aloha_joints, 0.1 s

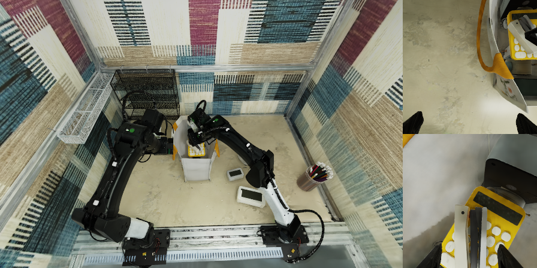R joints 44 137 144 -67 -1 12, 419 85 166, 34 36 -87, 53 -84 -14, 57. L joints -19 82 101 -85 -8 -17, 285 233 287, 41 0 -91, 0 -100 0, 92. Camera -117 61 883, 63 -1 -78, -3 -100 -1
[-0.331, 1.429, 1.760, -1.492, -0.136, -0.304, 0.99, 0.763, 2.396, 2.513, -1.161, -0.020, 0.215, 0.62]

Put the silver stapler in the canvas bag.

[-0.331, 1.429, 1.760, -1.492, -0.136, -0.304, 1.00, 0.761, 2.313, 2.504, -1.163, -0.019, 0.207, 0.62]
